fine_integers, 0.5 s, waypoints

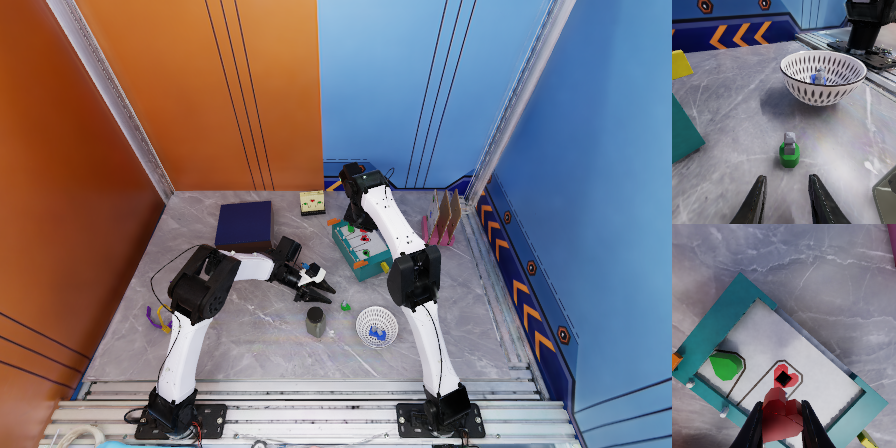R 490 -150 139, 29 -13 -95, -38 -92 1, 25. L 311 -40 38, -34 -90 -27, -93 36 -2, 30. Camera -134 -58 879, 65 0 -76, 0 -100 0
49007,-14985,13930,29720,-5845,4794,2534,31148,-3952,3831,10876,-15999,8420,2983

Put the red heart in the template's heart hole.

49021,-15449,13901,29459,-6286,4848,1470,31064,-3954,4020,10759,-15934,8417,3002
